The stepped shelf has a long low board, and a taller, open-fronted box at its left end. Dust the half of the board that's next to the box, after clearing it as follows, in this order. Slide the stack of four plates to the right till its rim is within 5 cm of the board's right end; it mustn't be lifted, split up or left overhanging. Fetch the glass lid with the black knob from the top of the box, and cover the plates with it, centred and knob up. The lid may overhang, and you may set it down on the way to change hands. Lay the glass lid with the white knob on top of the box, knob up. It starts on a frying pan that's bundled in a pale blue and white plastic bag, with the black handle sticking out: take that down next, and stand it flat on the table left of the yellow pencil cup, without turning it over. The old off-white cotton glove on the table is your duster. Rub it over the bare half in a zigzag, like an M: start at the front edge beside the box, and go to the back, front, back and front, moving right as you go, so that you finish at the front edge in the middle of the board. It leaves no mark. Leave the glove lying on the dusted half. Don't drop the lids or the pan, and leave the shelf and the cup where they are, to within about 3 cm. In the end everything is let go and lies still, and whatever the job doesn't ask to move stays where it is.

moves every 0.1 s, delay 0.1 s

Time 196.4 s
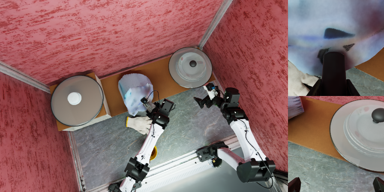C575 R585719313449561560577500564097 L507734294471583548570484570033

L488424495519499504490
L491426503520497503490
L491430508522497503490
L489419501523497503490
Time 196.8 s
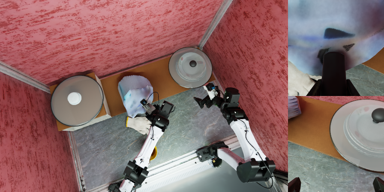C575 R585719313449561560577500564097 L506733290471584546571487569033

L490419502523497503490
L489422503523497503490
L485420496522497504490
L483430498520496505490
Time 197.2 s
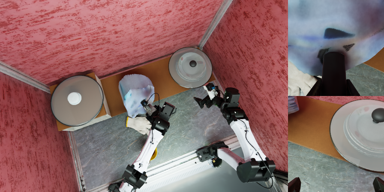C575 R585719313449561560577500564097 L507725288474583550573483566033

L482432495519496505490
L482432495519496505490
L483436498519495506490
L484440501519495505490
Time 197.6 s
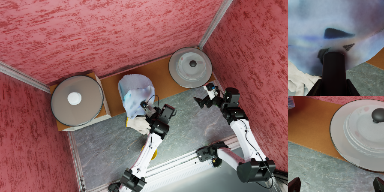C575 R585719313449561560577500564097 L506721285475582551574483565033

L484443505519495505490
L484445506519494505490
L484445506519494505490
L484445506519494505490
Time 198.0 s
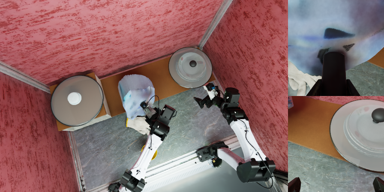C575 R585719313449561560577500564097 L507720285475582551574483565033

L484446507519494505490
L484452507518494506490
L484462509515494506490
L485474510512494506490
